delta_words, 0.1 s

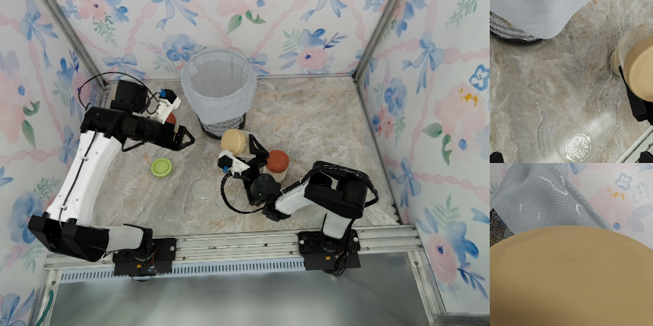R 0 738 455, -25 -12 96, 68 -73 9, 83. L -184 669 438, 52 78 33, 81 -34 -48, 93. Camera 938, 1 88 47, 100 -1 0

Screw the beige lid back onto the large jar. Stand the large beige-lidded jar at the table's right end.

R right 20 up 12 away 15 tipaway 2 ccw 4 tipleft 3 close 12 L left 6 up 6 away 3 tipaway 2 ccw 2 tipright 2 open 1
